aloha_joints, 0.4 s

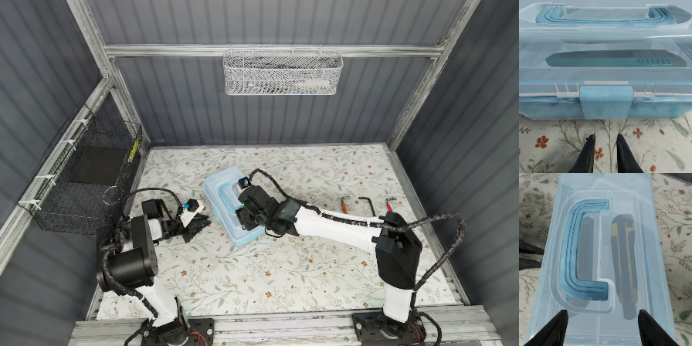R joints 57 110 87 -24 18 20, 322 100 144, 59 36 -72, 51 -86 -1, 61. L joints 17 99 40 -6 63 62, 335 253 61, 44 -80 -41, -87 -49 1, 18. Camera -120 84 879, 63 -3 -77, -4 -100 1
[0.304, 1.736, 0.704, -0.099, 1.108, 1.075, 0.20, 0.988, 1.925, 1.513, -0.426, 0.317, 0.342, 0.67]

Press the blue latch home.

[0.226, 1.751, 0.680, 0.077, 1.066, 0.926, 0.20, 0.992, 1.933, 1.512, -0.467, 0.315, 0.339, 0.67]
